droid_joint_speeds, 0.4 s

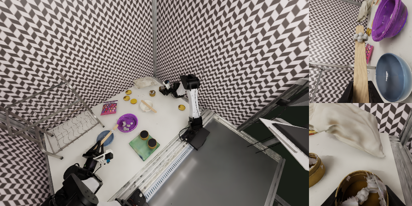R joints -33 133 58 53 -40 -14, 484 -491 21, 94 14 -31, 15 -99 0, 63. L joints 11 101 22 70 61 85, 351 227 126, 65 -75 -9, -25 -10 -96, 19. Camera -33 141 765, 45 -45 -77, -71 -71 0

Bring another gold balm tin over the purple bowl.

[0.02, -0.48, -0.24, -0.80, 0.16, -0.23, 0.77, 0.00, 0.00, 0.00, 0.00, 0.00, 0.00, 1.00]
